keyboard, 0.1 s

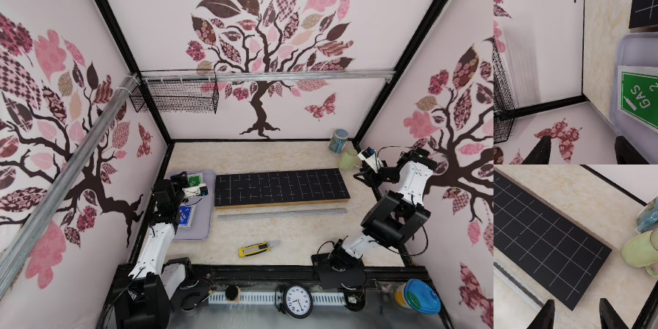R 452 692 477, -43 71 56, 77 -4 64, 43. L -283 710 470, 4 38 92, -2 92 -38, 59. Camera 902, -2 79 61, 100 3 0

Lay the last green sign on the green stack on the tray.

-
